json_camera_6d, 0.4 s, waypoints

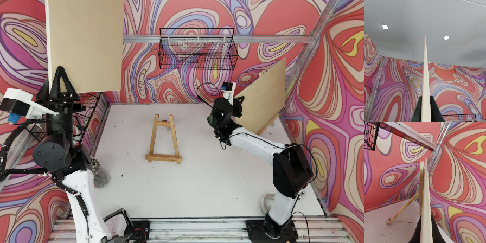R 259 -101 791, 73 -54 42, 62 27 -74, 9. L -292 -116 425, 12 -97 -19, 97 15 -18, 8. Camera 879, -1 -64 -77
{"right": {"position": [0.259, -0.101, 0.791], "rotation": [-0.288, -0.796, -0.533, 0.622, 0.267, -0.736], "gripper": 0.009}, "left": {"position": [-0.292, -0.116, 0.425], "rotation": [-0.203, 0.168, -0.965, 0.972, 0.153, -0.177], "gripper": 0.008}}

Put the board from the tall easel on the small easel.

{"right": {"position": [0.259, -0.112, 0.763], "rotation": [-0.267, -0.787, -0.556, 0.632, 0.293, -0.718], "gripper": 0.000}, "left": {"position": [-0.292, -0.116, 0.425], "rotation": [-0.203, 0.167, -0.965, 0.972, 0.153, -0.178], "gripper": 0.000}}
